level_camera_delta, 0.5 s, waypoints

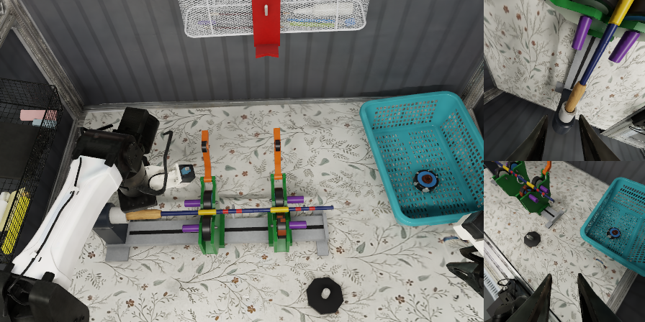R 334 695 211, -44 74 50, 75 0 66, 36. L -265 727 374, -16 97 18, 25 21 -94, 41. Camera 924, -6 85 53, 100 7 0

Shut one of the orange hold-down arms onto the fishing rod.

R500500500500500500501 L587450563556417454501
